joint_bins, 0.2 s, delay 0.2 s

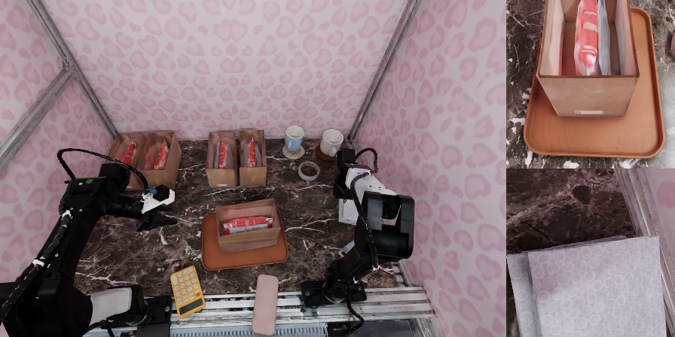R joints -13 90 57 -38 25 5, 307 -453 94, 17 -48 -86, -40 -83 38, 0. L joints 0 72 65 -76 52 84, 208 170 232, 4 -78 -62, -100 -5 0, 39. Camera -137 -26 881, 61 -7 -79, -10 -100 1

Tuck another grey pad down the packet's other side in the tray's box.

97 129 119 144 115 109 0 128 128 128 128 128 128 109
